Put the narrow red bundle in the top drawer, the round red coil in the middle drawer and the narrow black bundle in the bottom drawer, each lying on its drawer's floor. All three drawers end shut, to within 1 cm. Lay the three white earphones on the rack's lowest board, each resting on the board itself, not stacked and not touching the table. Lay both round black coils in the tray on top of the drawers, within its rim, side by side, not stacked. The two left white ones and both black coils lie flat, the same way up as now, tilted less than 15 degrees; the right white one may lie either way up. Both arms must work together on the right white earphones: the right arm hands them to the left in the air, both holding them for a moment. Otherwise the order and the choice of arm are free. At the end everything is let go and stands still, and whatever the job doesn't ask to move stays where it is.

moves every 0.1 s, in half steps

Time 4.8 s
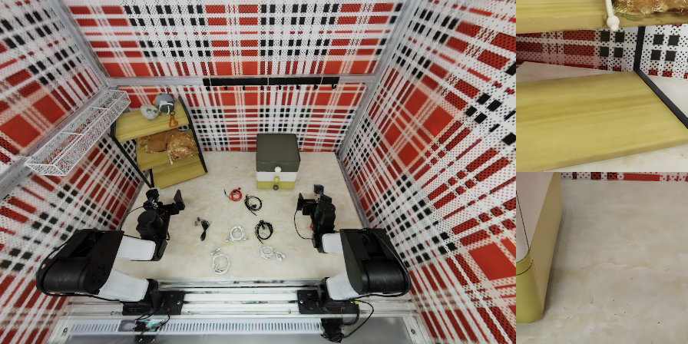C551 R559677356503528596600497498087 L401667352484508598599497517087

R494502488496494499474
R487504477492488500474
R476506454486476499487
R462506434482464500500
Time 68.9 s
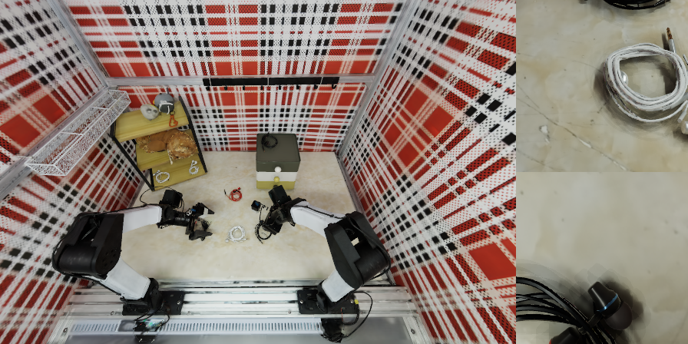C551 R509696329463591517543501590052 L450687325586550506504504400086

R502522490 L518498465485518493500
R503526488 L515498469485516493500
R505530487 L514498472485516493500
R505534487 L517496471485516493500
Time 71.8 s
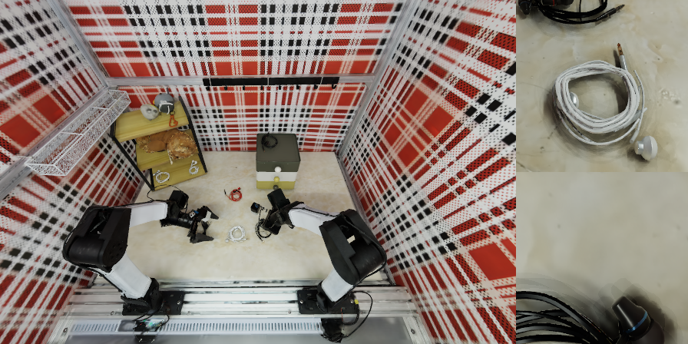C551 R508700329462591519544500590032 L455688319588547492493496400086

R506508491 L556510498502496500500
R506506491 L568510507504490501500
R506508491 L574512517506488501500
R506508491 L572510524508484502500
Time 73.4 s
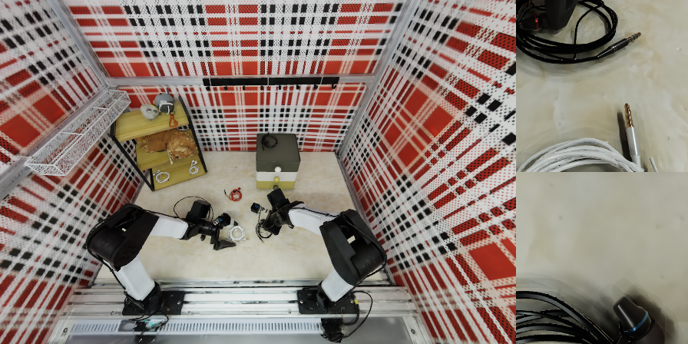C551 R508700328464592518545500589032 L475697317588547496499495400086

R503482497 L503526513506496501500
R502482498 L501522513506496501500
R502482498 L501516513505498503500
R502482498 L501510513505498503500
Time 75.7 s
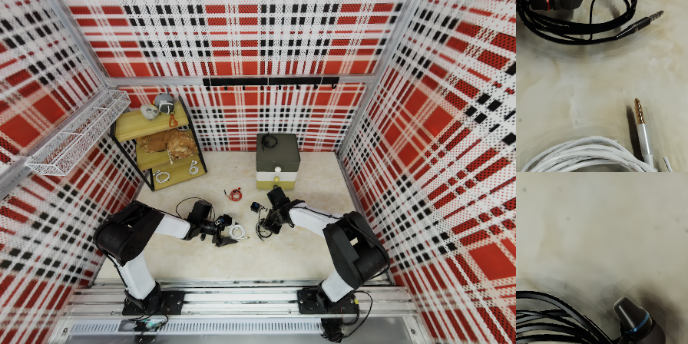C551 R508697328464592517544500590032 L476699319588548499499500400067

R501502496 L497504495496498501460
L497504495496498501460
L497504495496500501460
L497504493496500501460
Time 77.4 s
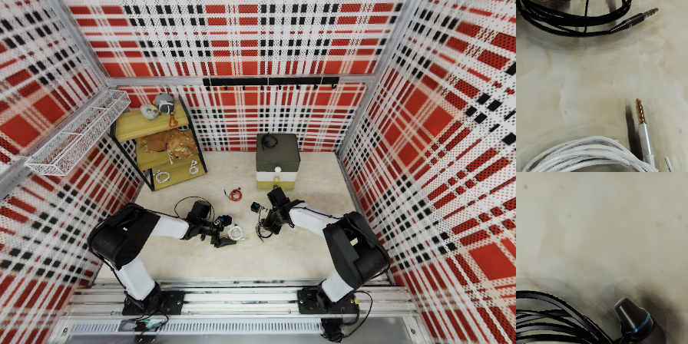C551 R508697328464592517544500590031 L475699317586550498501494400067

L506486508508502494490
L506486508507502495490
L506486508507502495490
L505488505507502495490
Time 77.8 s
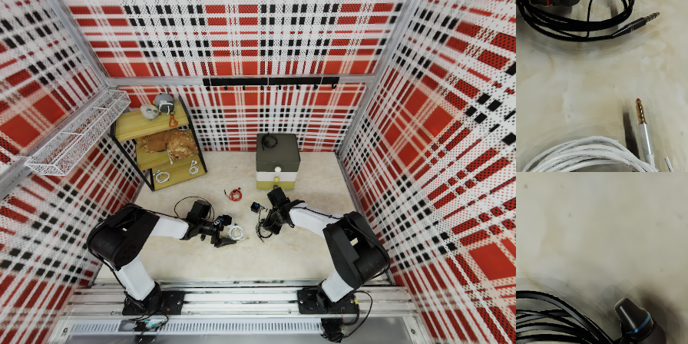C551 R508697327464592517544500590031 L475698318587550499501496400067

L505492505505502497490
L503494503
L502496500
L502496500
L502496500
hold
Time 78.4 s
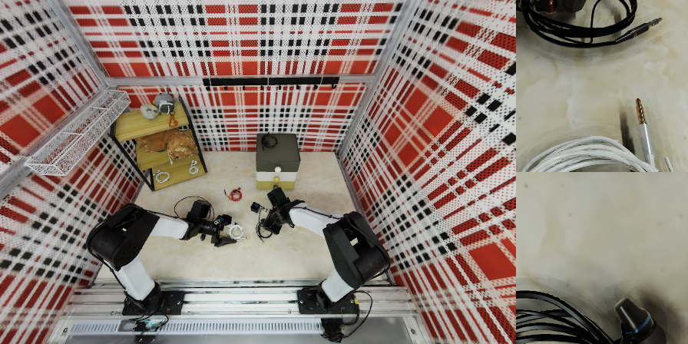C551 R508698327464592517544500590031 L475698318587549499501497400067

hold
hold
hold
hold
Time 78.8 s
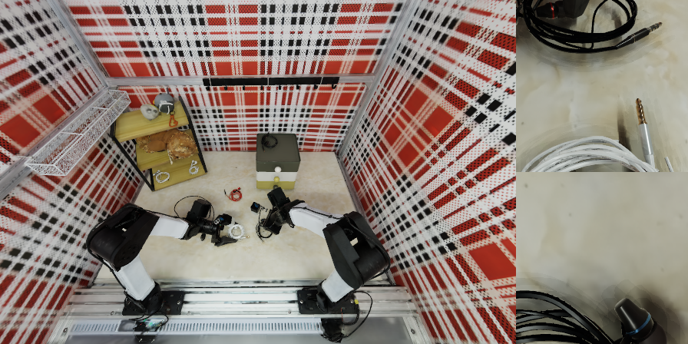C551 R508698327464592517544500590031 L476697318587549499500498400066

hold
hold
hold
hold
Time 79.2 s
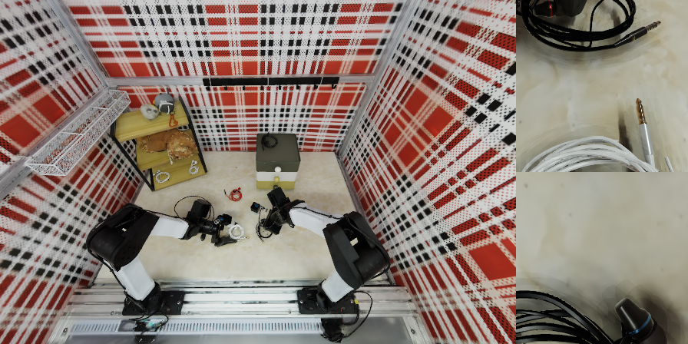C551 R508698327464592517544500590031 L475697318587549499500497400066

L500480502
L498460502500498498490
L482448516501484496490
L465450527499470496490
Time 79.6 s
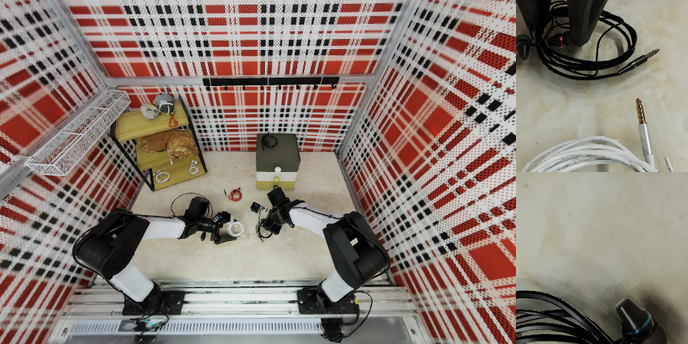C551 R508698327464592517544500590031 L475690320588547502502501400066

L447478535495456497490
L435502543490448498490
R502482500 L435514551493444496490
R502462502 L435508559497440495490
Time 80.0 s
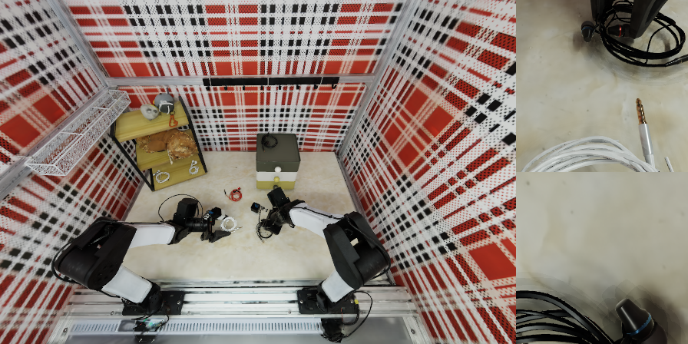C551 R509697327465592516544501590031 L467688324587545519523497403066

R510434512502504502490 L441500561503442497490
R515414526505506505490 L445494562505446495490
R518416529505508507490 L450492557507452495490
R526422528502510509490 L450496550505454497490
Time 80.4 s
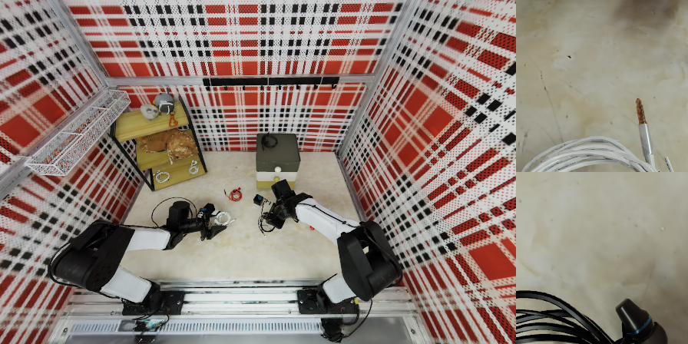C551 R512685330464591521548499588031 L460688330582543538543497410066

R531428527500510508490 L450496548505454497490
R536426533502512511490 L448496548505454497490
R521442523502506509490 L456496539505462497490
R519440525504506509490 L456496539505462497490
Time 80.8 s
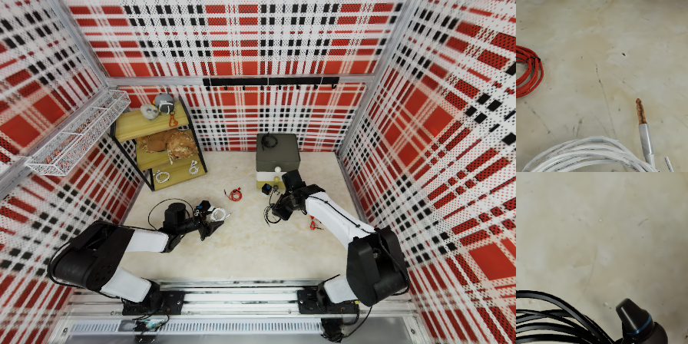C551 R518676335463589525556500583031 L456687335576542551556498418066

R523436528504506511490 L452498539505460497490
R529422535508508512490 L446500541505456497490
R522436530508506510490 L454502533503464497490
R519434527508504510490 L453502535503462497490
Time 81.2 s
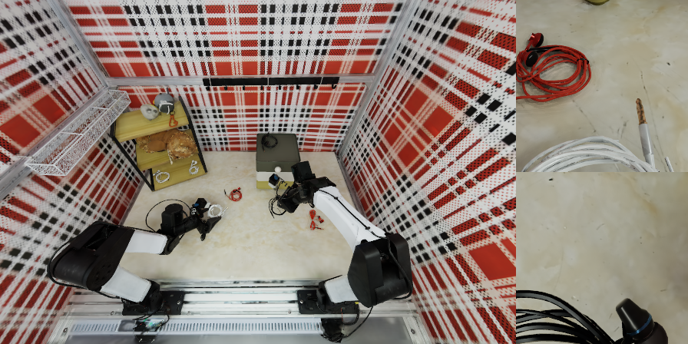C551 R523667340461587530561500579031 L451686339569539561567499426066

R522434530506506512490 L449504536503460497490
R528422539508508512490 L442508538502456498490
R522440531508506510490 L450510532500462498490
R518444531506506510490 L450510532502462498490
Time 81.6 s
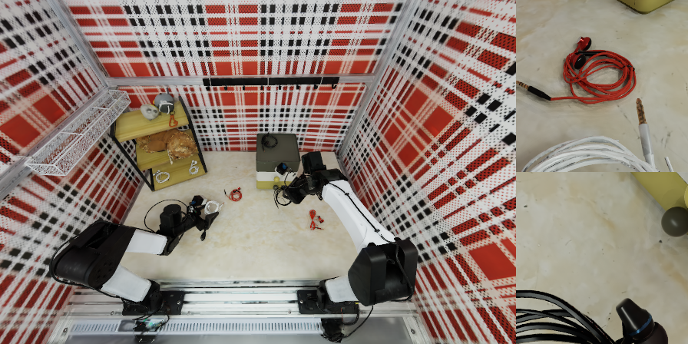C551 R528657345460584536566499575031 L447685343560537570576499435066

R522446531504506509490 L445510533502458498490
R529428543508510512490 L439510535502454498490
R522448538504506509490 L447508527502462498490
R518460539502506509490 L446506529503460497490
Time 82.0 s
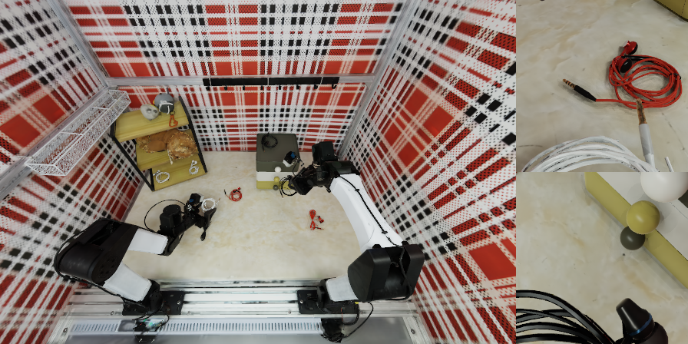C551 R533647350459581543571498571031 L443685347551536578584500446066

R517462545500508510490 L442508530503458497490
R524448559504512511490 L437508533503454497490
R518458547504508509490 L445506527503462497490
R510468556504510511490 L444502529505460497490
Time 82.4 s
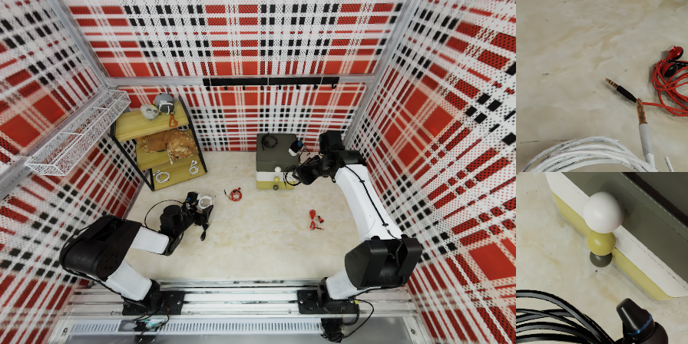C551 R537640357460578548574497567031 L438686350540536584590499457066

R504478566502510511490 L442500532507458497490
R507476588503514513490 L436500537507454497490
R505482569504512511490 L448498531507462497490
R503484570506514512490 L447492533509460498490
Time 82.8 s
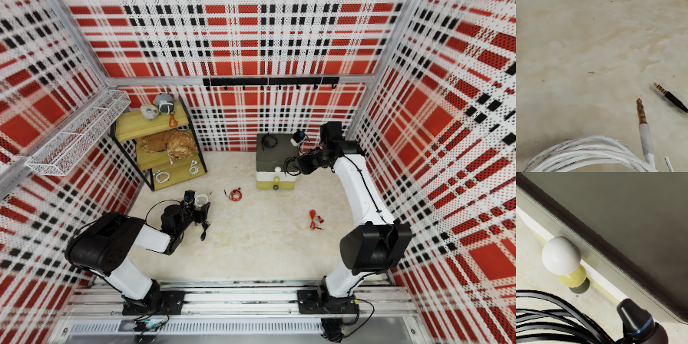C551 R538637366460576551578499562031 L433687353528535589595500470066

R500482582508514510490 L443492534509458498490
R499476604512516511490 L438494537509454498490
R499486586510512508490 L449496527509462498490
R500492584510514508490 L444496529509460498490
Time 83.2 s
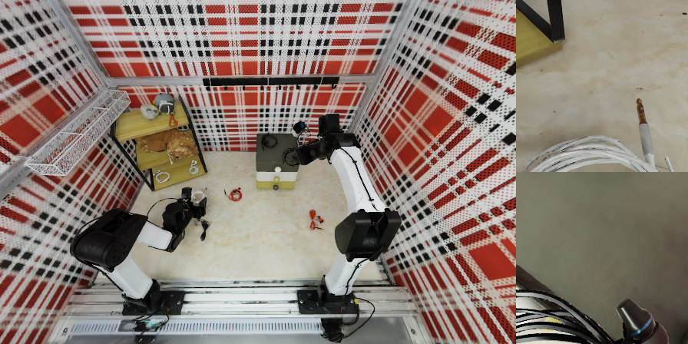C551 R538634376460573555582501558031 L427686357515533593599501484066

R500488590511516507490 L440496532509454498490
R501484595513516505490 L442494532509454496490
R501490588513516505490 L432492536511448496490
R502496572509514504490 L424496536511442498490
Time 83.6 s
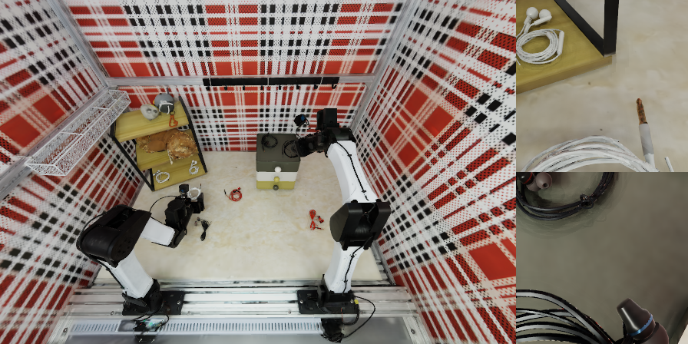C551 R539633387463570561586501551031 L421685363499531595600501501066

R499512557504510501490 L417496541513438499490
R496524546500506498490 L416498537510438500490
R493532533 L430500521508448500490
R491538529495502495490 L438504513506454499490
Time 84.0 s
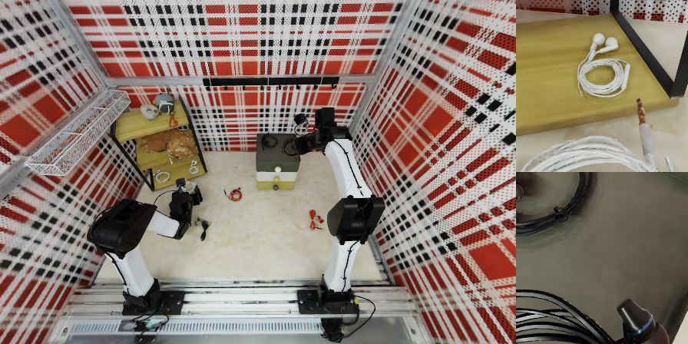C551 R539635391465571561587501549031 L414683370478525594598501522066

R490538528493500494490 L443512508504458501490
R490540526493500494490 L445518506502460500490
R491540523493500494490 L452518504500464500490
R490536518493500494490 L457516499500470500490
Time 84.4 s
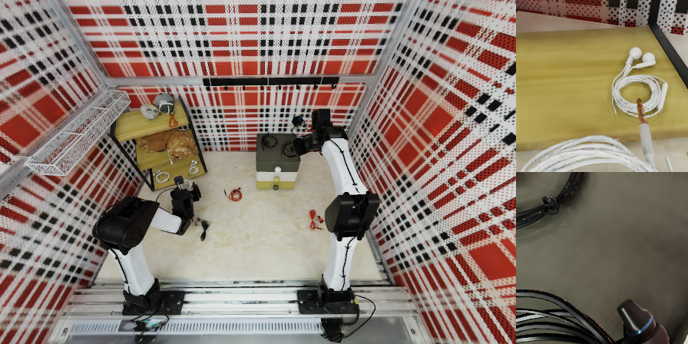C551 R539639392467574558588501548031 L410682373467523591594501534066

R490532518495500495490 L464516496500474500490
R489532520495500495490 L466520495500476500490
R492532519495498495490 L468522495498478500490
R492530519 L470520495498478500490
